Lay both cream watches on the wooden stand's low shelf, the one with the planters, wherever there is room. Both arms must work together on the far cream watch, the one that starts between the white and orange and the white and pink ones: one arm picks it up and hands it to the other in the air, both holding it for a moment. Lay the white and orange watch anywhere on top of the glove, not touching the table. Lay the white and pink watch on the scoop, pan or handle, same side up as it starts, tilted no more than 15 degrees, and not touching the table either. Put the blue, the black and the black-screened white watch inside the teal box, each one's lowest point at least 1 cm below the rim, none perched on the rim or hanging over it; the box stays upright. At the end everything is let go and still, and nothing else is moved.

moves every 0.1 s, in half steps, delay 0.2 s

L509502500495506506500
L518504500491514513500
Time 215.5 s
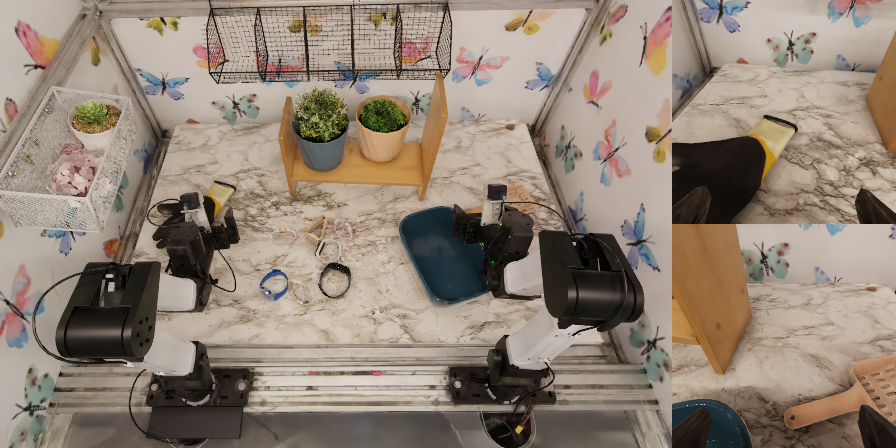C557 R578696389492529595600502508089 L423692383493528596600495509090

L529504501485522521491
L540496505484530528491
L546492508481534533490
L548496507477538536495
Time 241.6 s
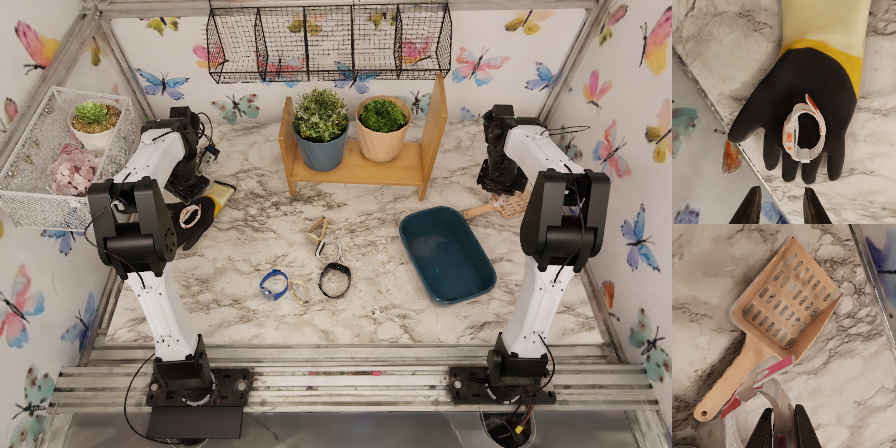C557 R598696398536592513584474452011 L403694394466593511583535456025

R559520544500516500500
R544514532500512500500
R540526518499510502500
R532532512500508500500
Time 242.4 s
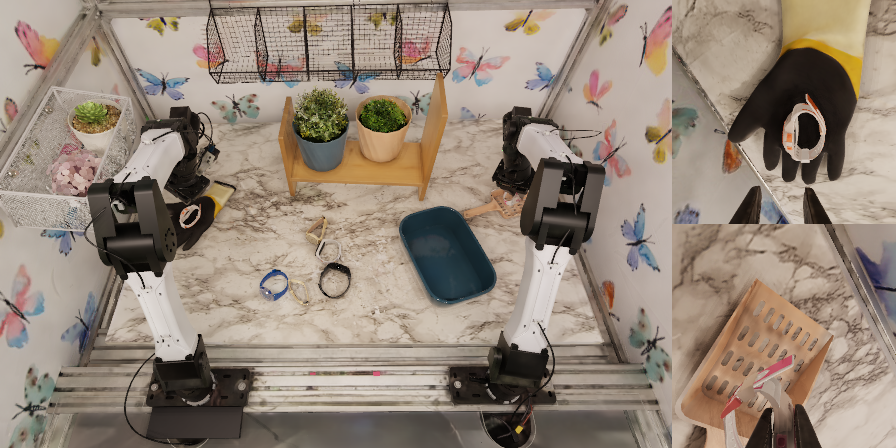C557 R612708406537593506578473443011 L403694394466593511583535456025

R511524505
R509526500
R508526497
R506518496
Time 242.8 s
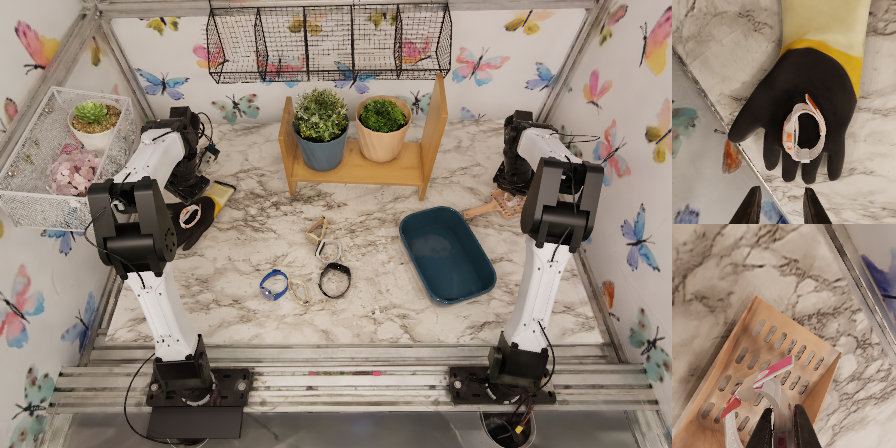C557 R613711408538592509577474441011 L403694394466593511583535456025

R506518496
R506518496
R507520495
R505520494
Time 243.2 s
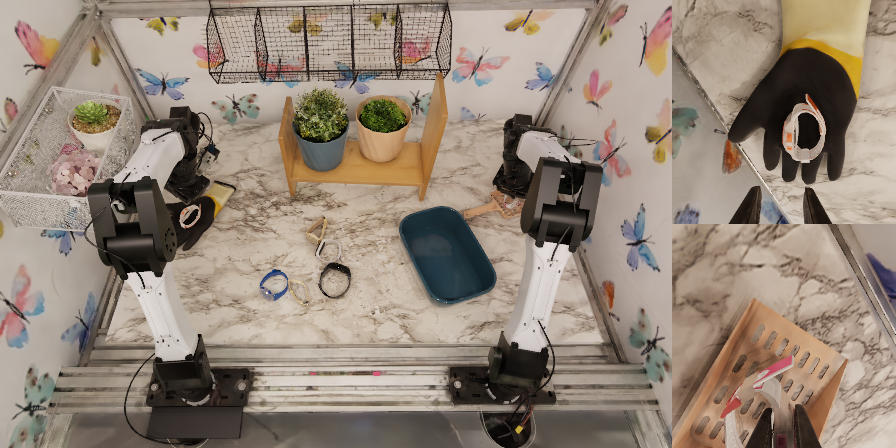C557 R614714408538592509576474441011 L403694394466593511583535456025

R505514494
R503508495
R503506495
R501506494
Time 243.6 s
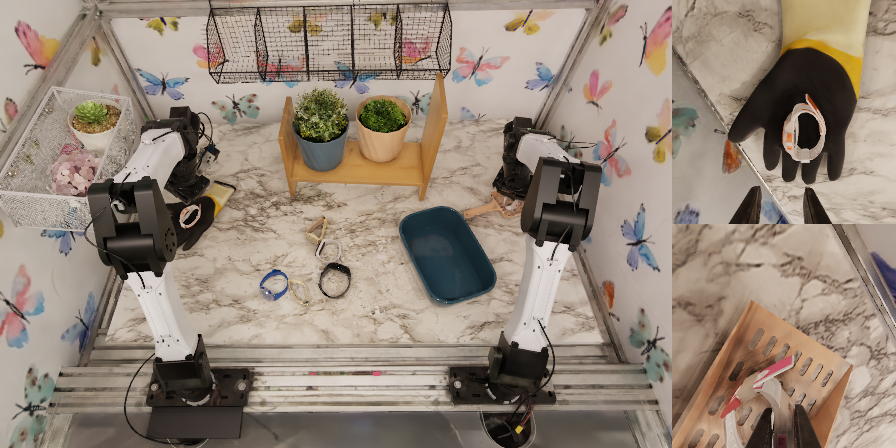C557 R615715408538592509576474441011 L403694394466593511583535456025

R502506492
R501506494
R500504496
R500502496
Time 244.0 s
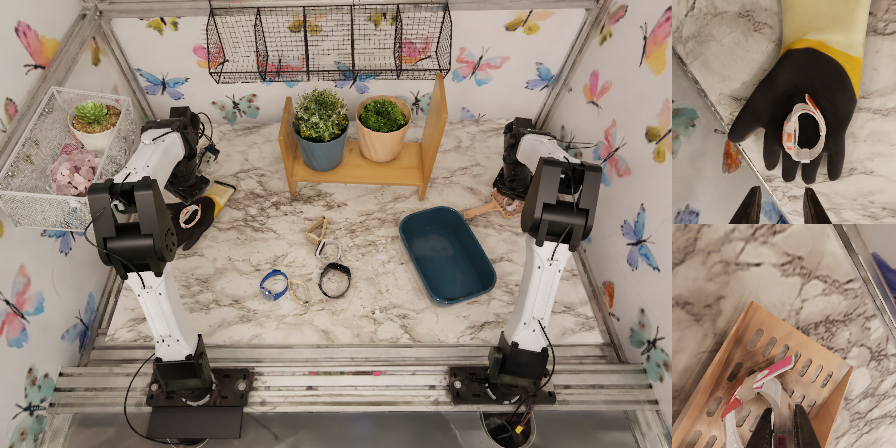C557 R615716408538592509577474442011 L403694394466593511583535456025

R500502496
R500502496
R500502496
R497502496
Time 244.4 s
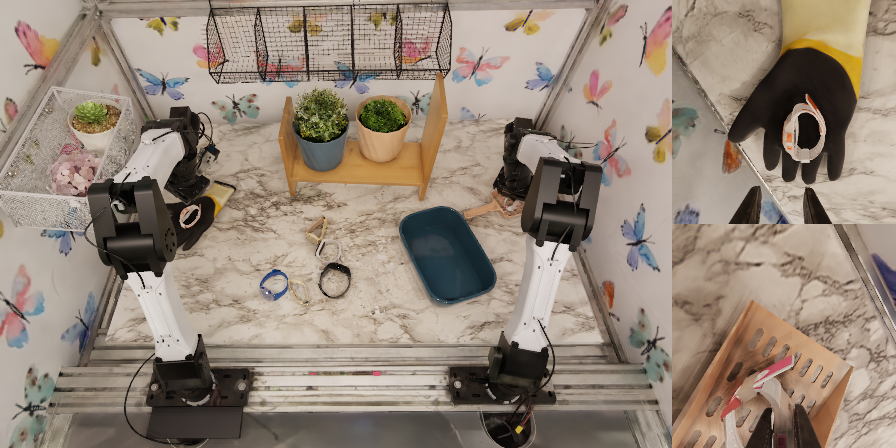C557 R615716408538592509577474442011 L403694394466593511583535456025

R499502497
R499502497
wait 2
R499502497499500502514
R498502499500500500514
R500500500500500500509
R497496505
R498494508
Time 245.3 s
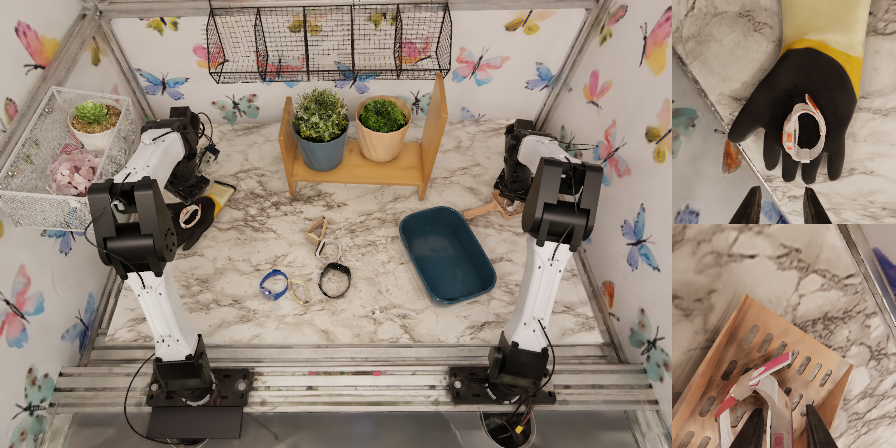C557 R615716407537592508577473442024 L403694394466593511583535456025

R498494508
R488466505
R479438502
R463398492
R450364483504500500500
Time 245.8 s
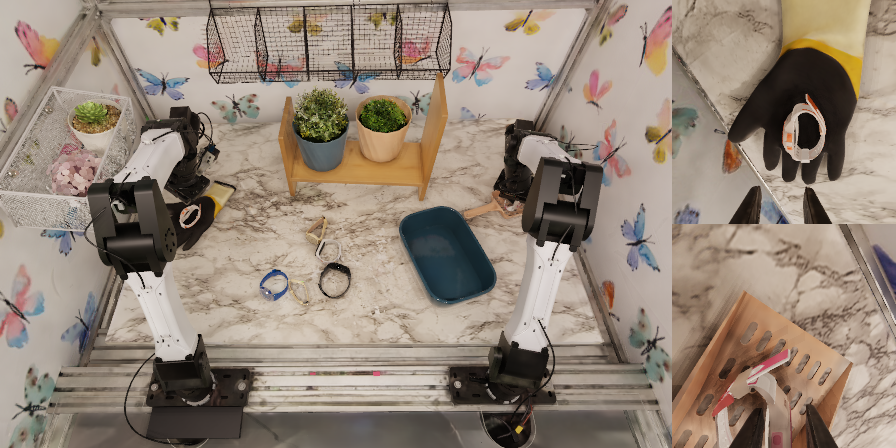C557 R615716406537593506577473443024 L403694394466593511583535456025

R434374466505500503500
R430394453509500505500
R428430438506502505500
R445462445502502505500
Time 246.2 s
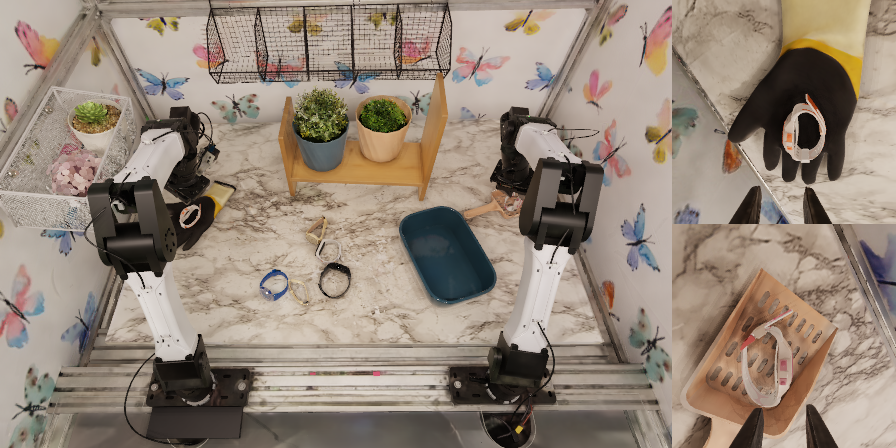C557 R607702403536593507579474445024 L403694394466593511583535456025

R443474448502502505500
R441474449505502507500
R432468440507502508500
R443462457511502505500
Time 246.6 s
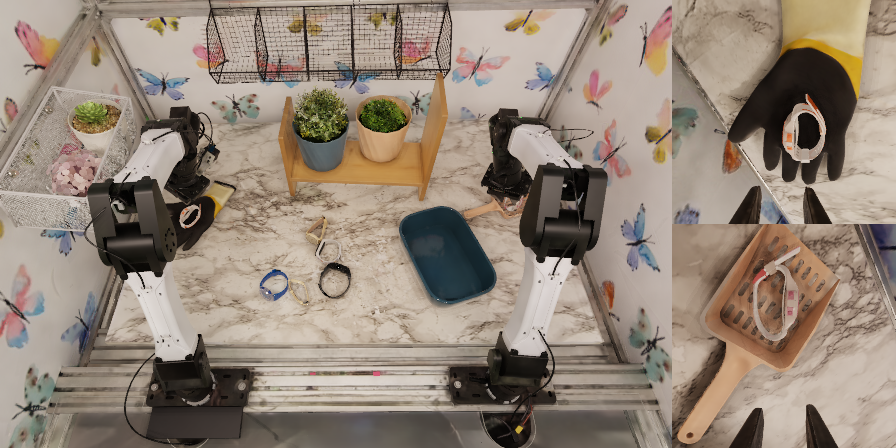C557 R598701393534594503580473447024 L403694394466593511583535456025

R444462460511502505500
R441468452508502506500
R432472440505502507500
R443472453505502507500
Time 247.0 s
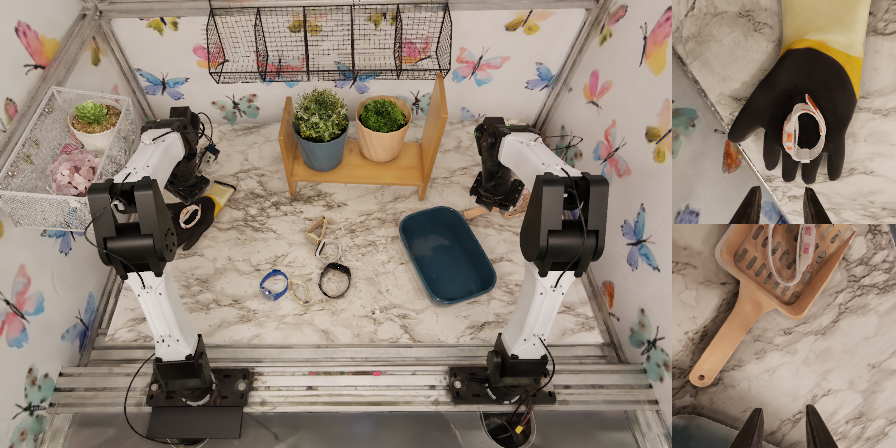C557 R589699386531595504582476448024 L403694394466593511583535456025

R444470451507502508506
R442474446505504507506
R433474434505502507500
R443474448505502507500
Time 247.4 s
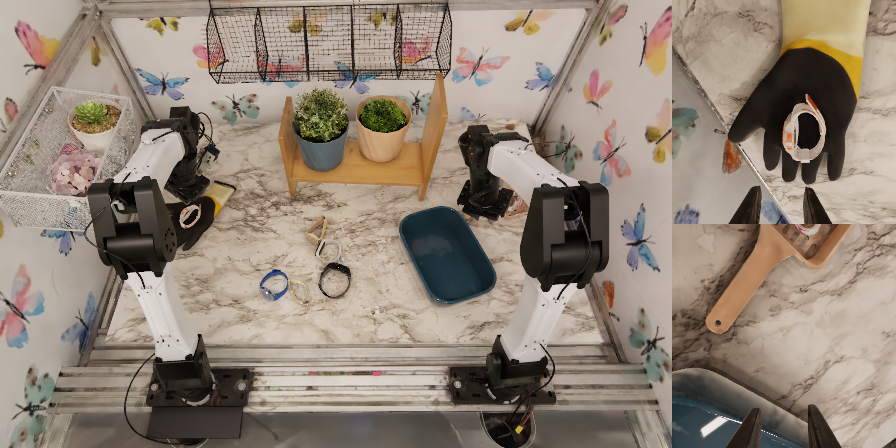C557 R580697378528596504583478449030 L403694394466593511583535456025

R444476451504504509500
R441480449503506508500
R427482440503504508500
R441482449501502507500
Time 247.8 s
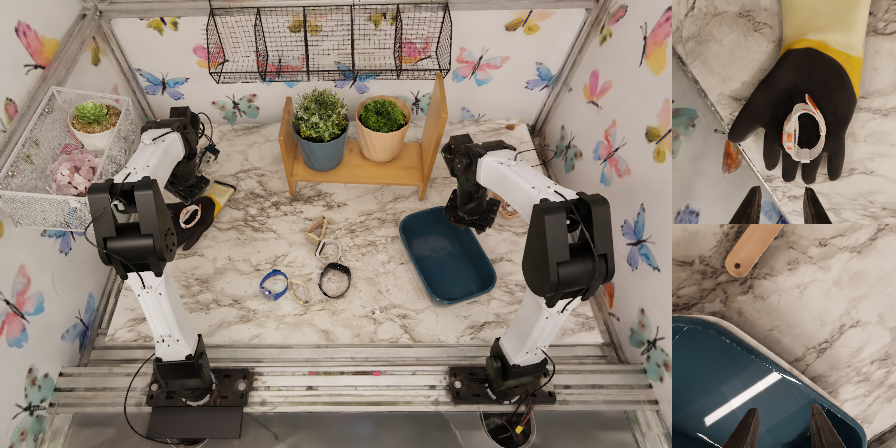C557 R572696372525597505585480451030 L403694394466593511583535456025

R440482456503504508500
R437484461502506510500
R422486455502504510500
R434484462500502509500
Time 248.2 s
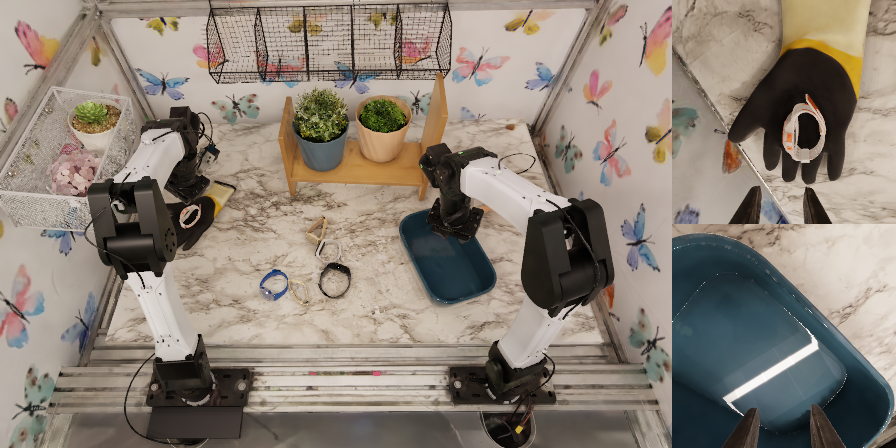C557 R561695366522597505586483453030 L403694394466593511583535456025

R434486471500504509500
R432486479500506509500
R416488484501504512500
R428492488500502509500
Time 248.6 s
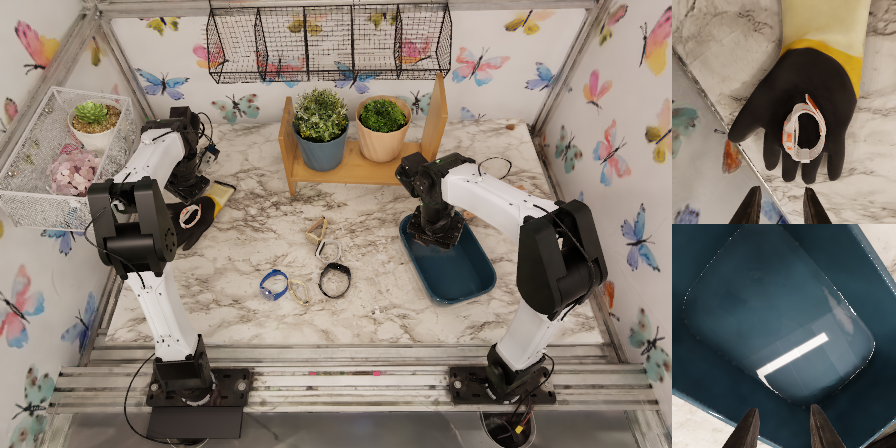C557 R550695361519598504588485455030 L403694394466593511583535456025

R429498493498504508500
R426498500498504508500
R411498504499502511500
R428496499500502509500
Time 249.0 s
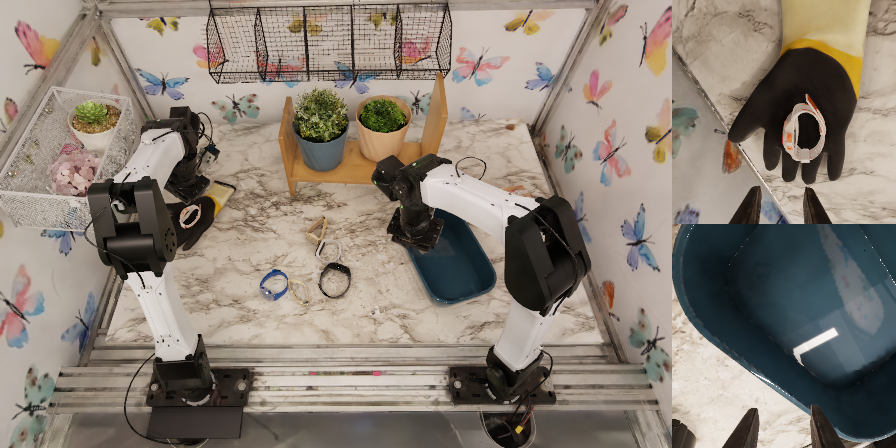C557 R537696361514599504589489456030 L403694394466593511583535456025

R432498501498502508500
R428498508498502508500
R414500514497502510500
R429500506498500508500
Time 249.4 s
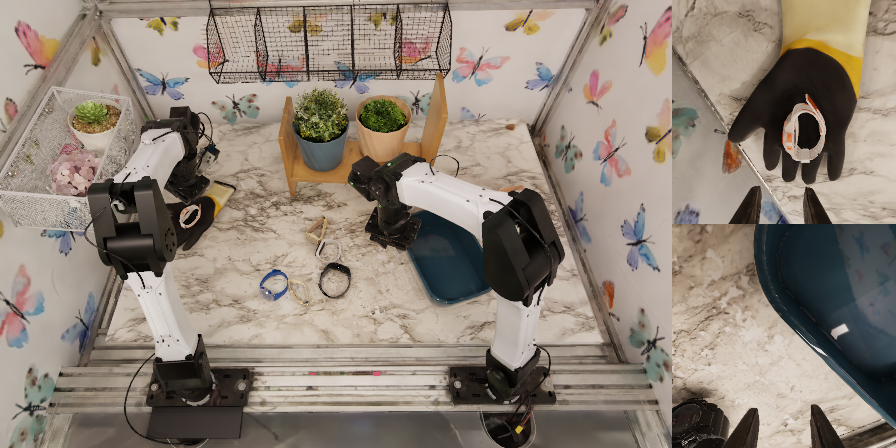C557 R525697362510599503590492458030 L403694394466593511583535456025

R431500503498500508500
R434498502496500507500
R429498506498500508500
R436498503496500507500
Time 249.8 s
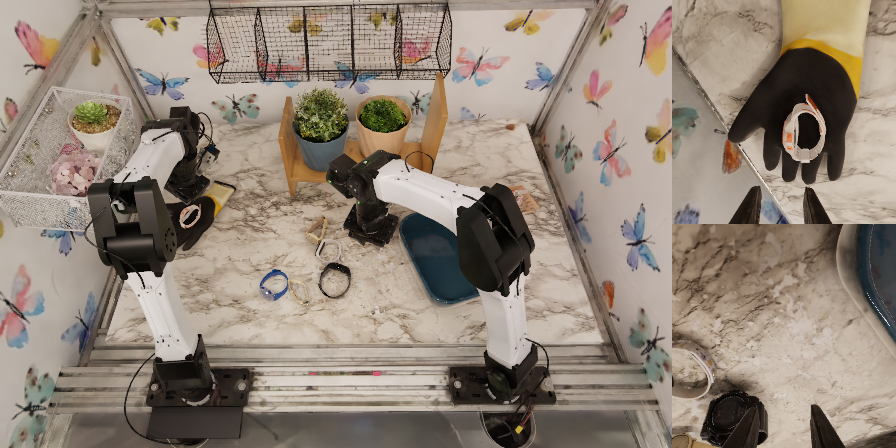C557 R513699365506600503591496459030 L403694394466593511583535456025

R457496496
R466494496
R471494494496502503500
R471494494
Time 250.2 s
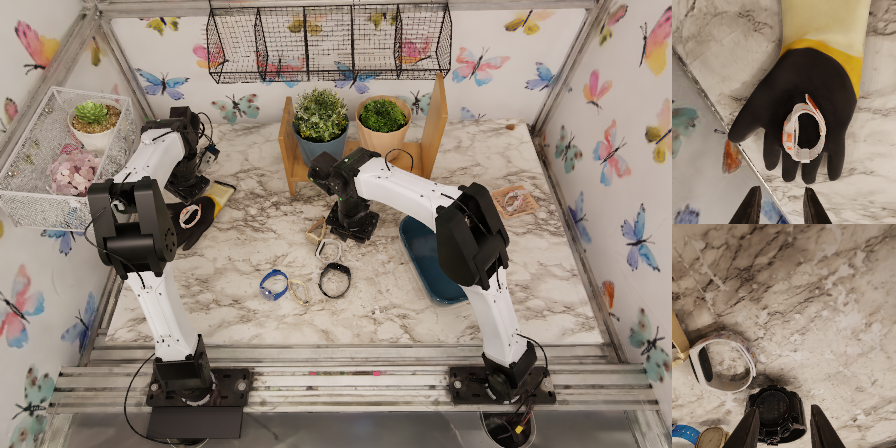C557 R504700367503600502592498460030 L403694394466593511583535456025

R474496493
R476496494
R479496494499500502500
R479494494
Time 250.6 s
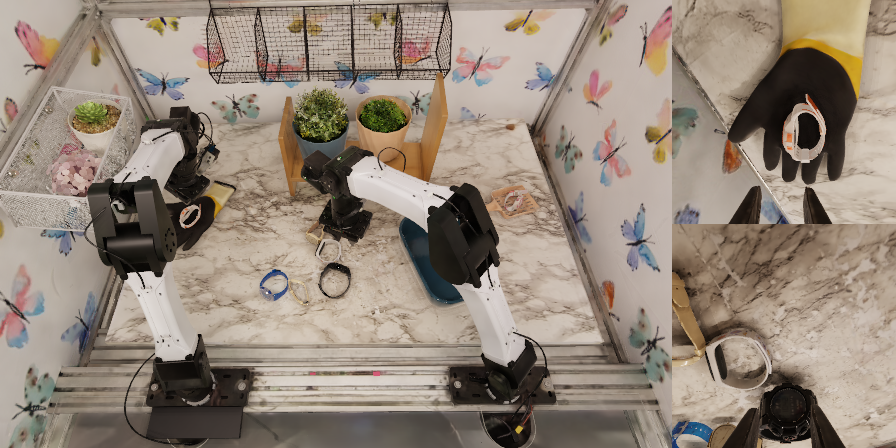C557 R501700368501600501592499460030 L403694394466593511583535456025

R479494494
R480492494
R488494492
R494494490
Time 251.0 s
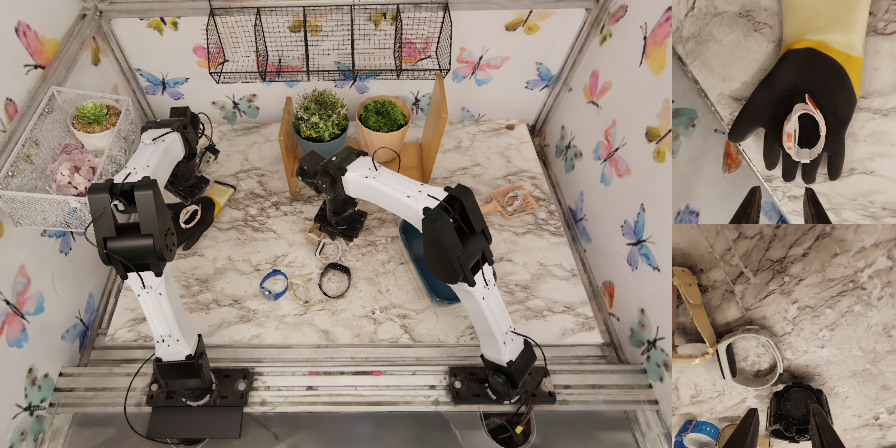C557 R498701369501600502592500461030 L403694394466593511583535456025

R496494491
R496494491
R496492491
R495494493
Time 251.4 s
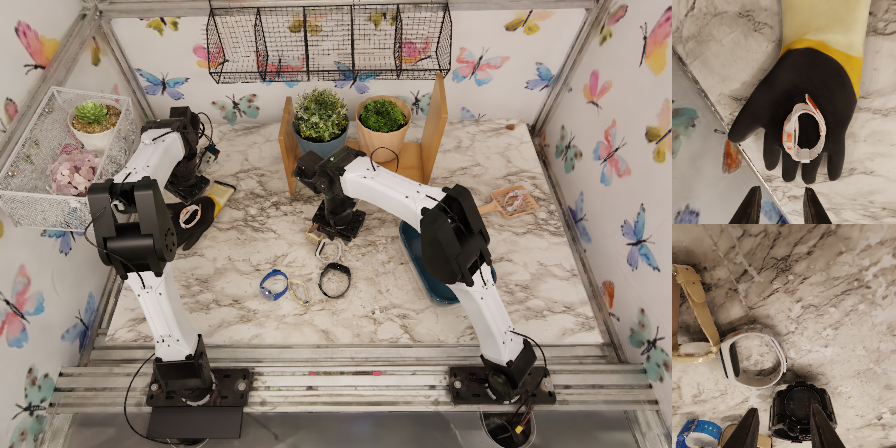C557 R498701369501600501592500461030 L403694394466593511583535456025

R496494495
hold
hold
hold
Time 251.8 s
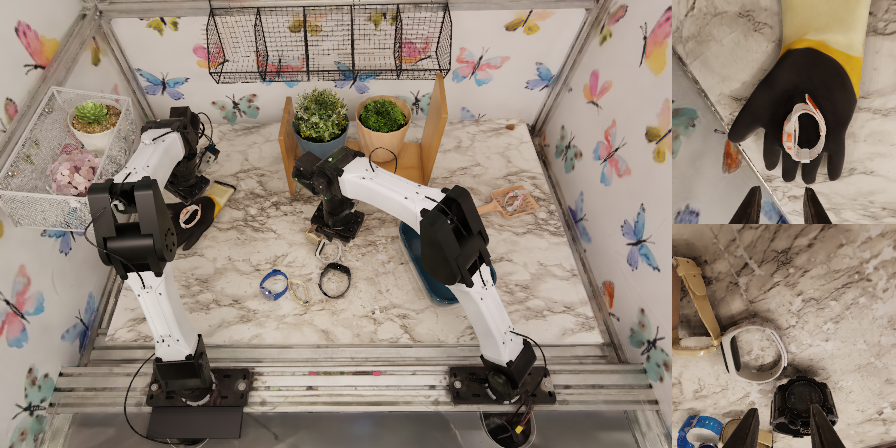C557 R497700368501600501592500460030 L403694394466593511583535456025

hold
R499524502499502502500
R496548503
R497570501499504502505
R497580501500504500505
R495572504
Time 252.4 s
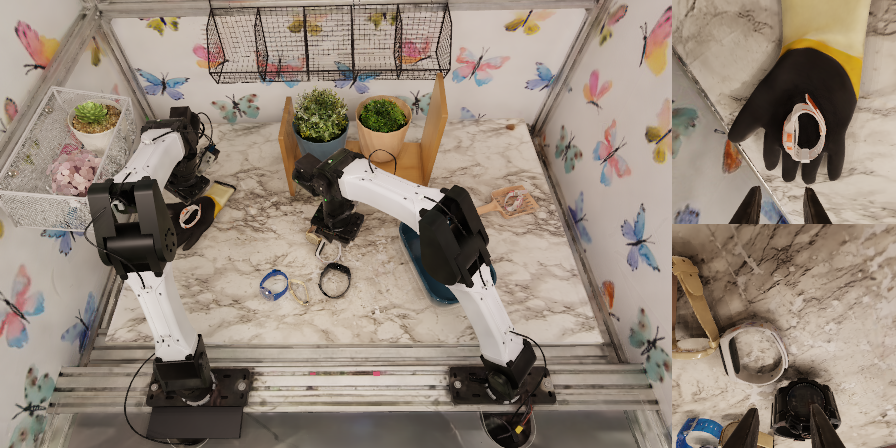C557 R497703367501600500592500460031 L403694394466593511583535456025

R495560506
R495546506
R497538505
R498532504
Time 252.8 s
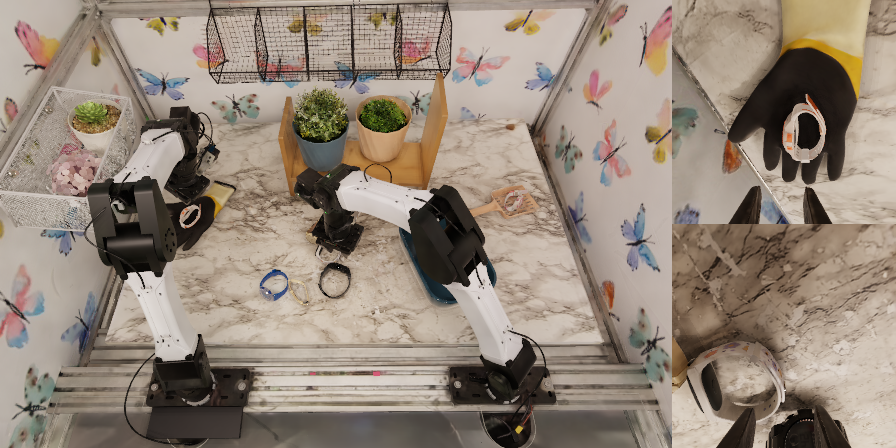C557 R497713367501600500591499458035 L403694394466593511583535456025

R501530503
R502528501
R503526499
R504522497
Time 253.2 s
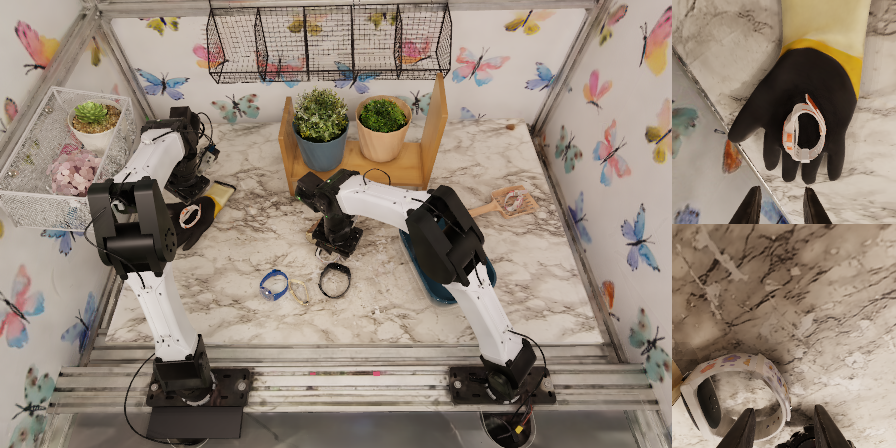C557 R497715367500600501591500458035 L403694394466593511583535456025

R505518498
R505516498498500499495
R505516498498500499495
R505514498498500499492
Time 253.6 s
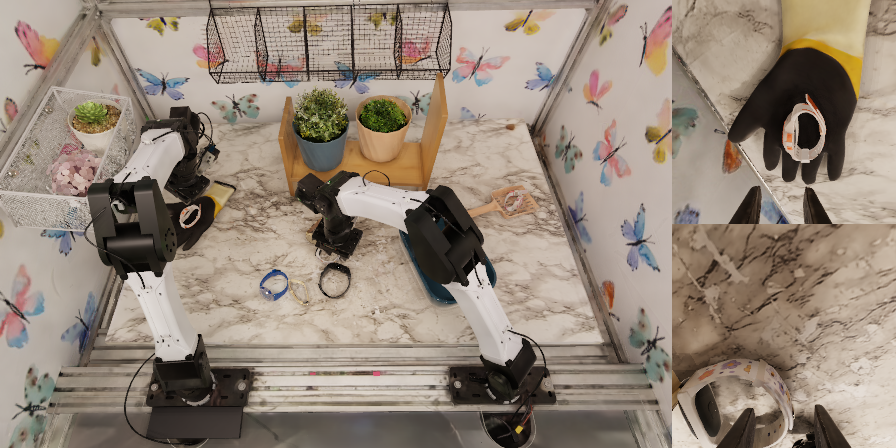C557 R496717367500600501591501458034 L403694394466593511583535456025

R503508499500500500492
R502502501500500500492
R501498503500500500492
R501498503500500500492
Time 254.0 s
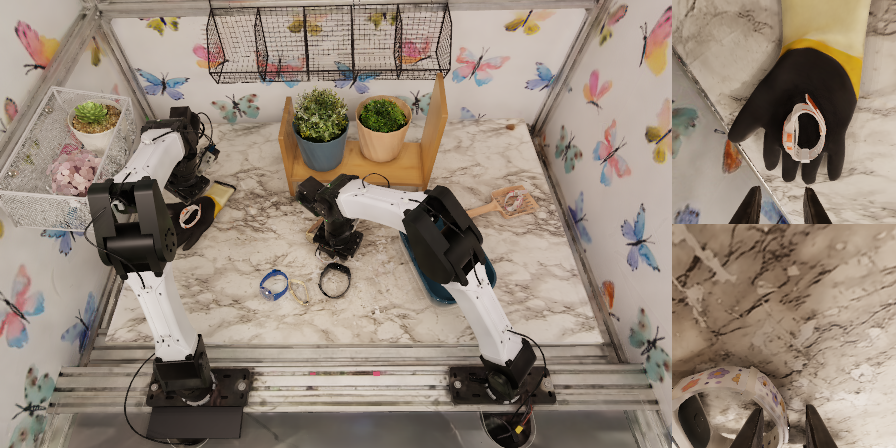C557 R497719367500600500591500458022 L403694394466593511583535456025

R501498503500500500492
R499498502500500500493
R499498502500500500495
R499498502500500500495
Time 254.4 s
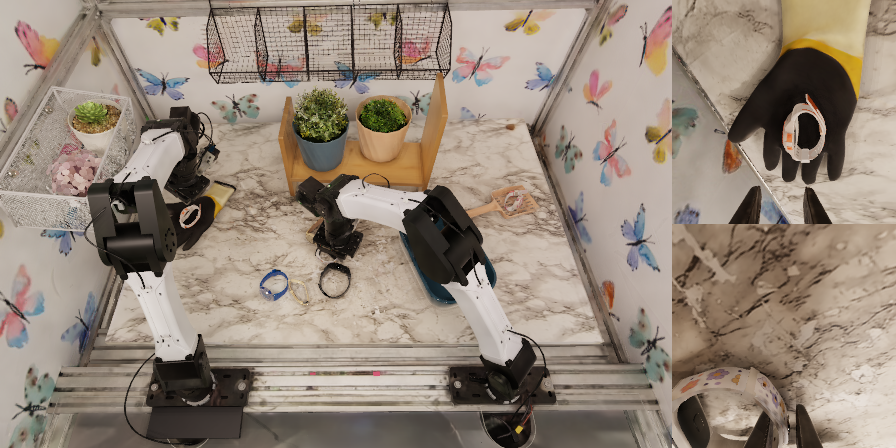C557 R497719367500600500591500458009 L403694394466593511583535456025

R499498502500500500495
R499498502500498500495
R499498502500500500495
R499498502500500500506
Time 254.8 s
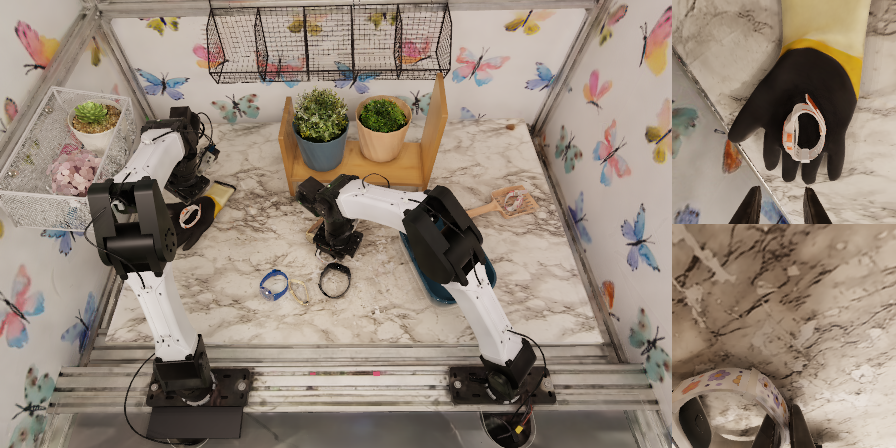C557 R497719367501600500591500458007 L403694394466593511583535456025

R500478500
R500460500
R500432500
R501412498
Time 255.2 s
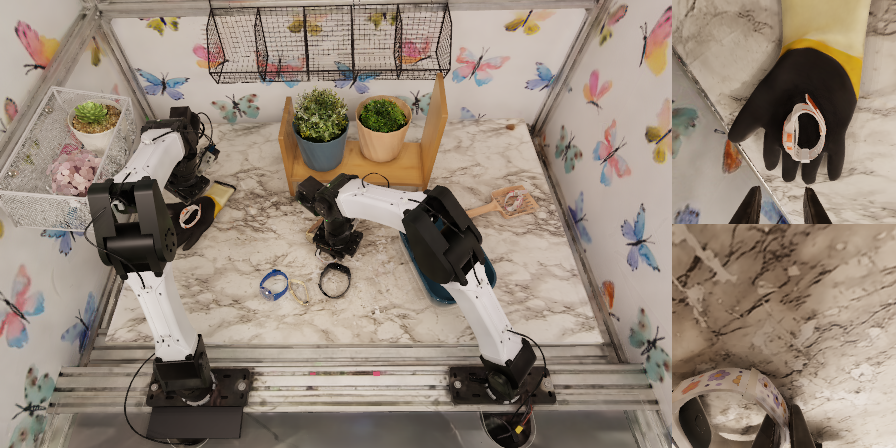C557 R497717367501600500591499458007 L403694394466593511583535456025

R504408497
R508414493
R512438490
R512454490
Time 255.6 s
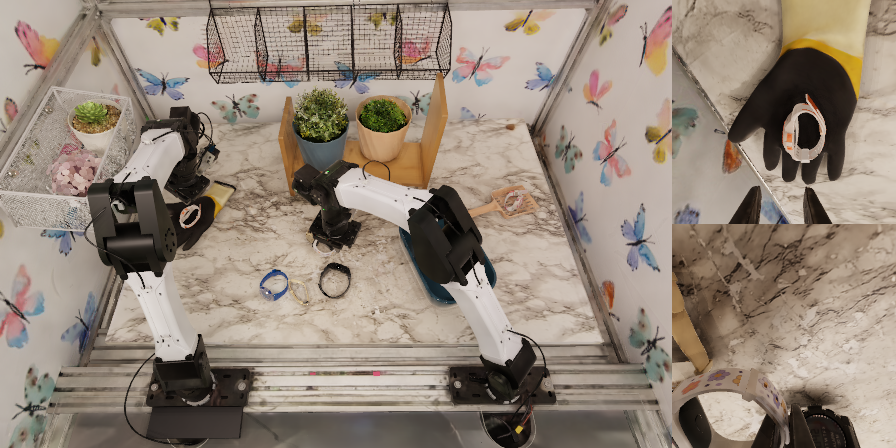C557 R495708368501600500591499458007 L403694394466593511583535456025

R510462494
R504464497
R502464501506500505500
R500464500506500505500
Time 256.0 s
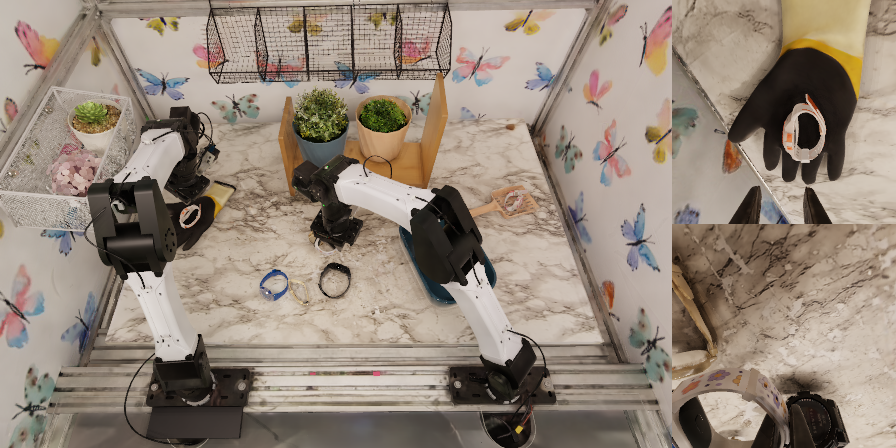C557 R497707367503600498591496458007 L403694394466593511583535456025

R499466502506500505500
R502476501
R503492499
R503504499
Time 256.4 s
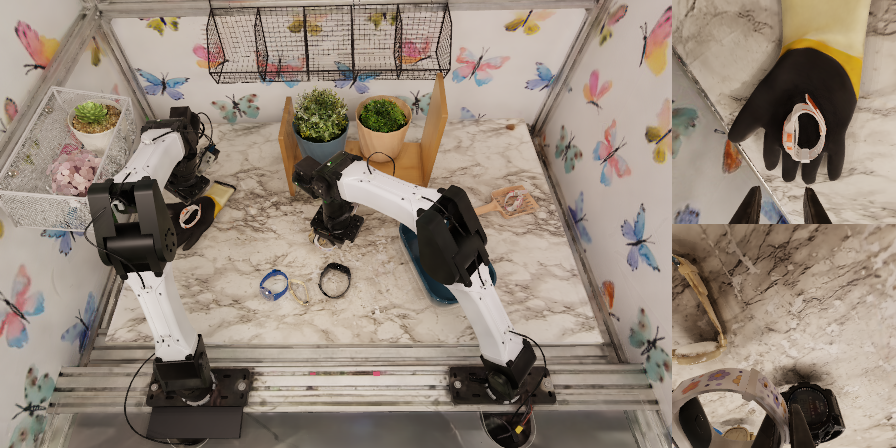C557 R497702367500600501591500458007 L403694394466593511583535456025

R503508499
R503508499
R503508499
R503508499
R503508499
R503506499
R500504500
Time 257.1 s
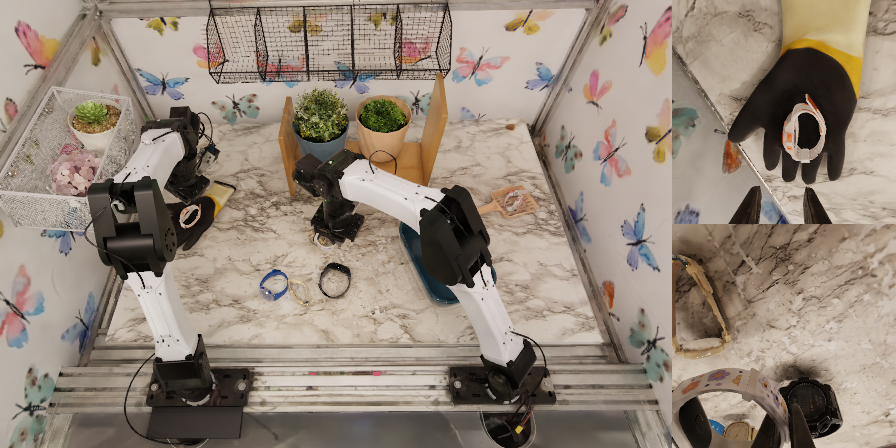C557 R497702367500600501591500458007 L403694394466593511583535456025

hold
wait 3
R526492498500494500500
R555482494500488500500
R553478493500488500500
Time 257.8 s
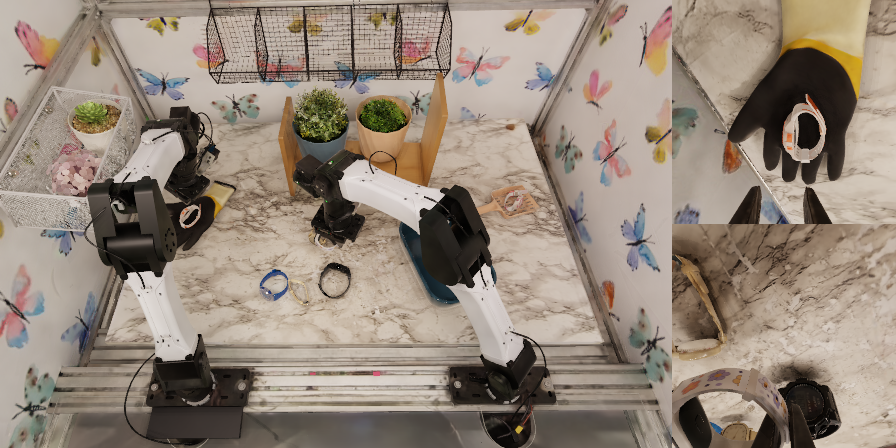C557 R498703367501600500591499459007 L403694394466593511583535456025

R558460501504484506500
R561454504505482507500
R579458495503478504500
R556464500503482504500
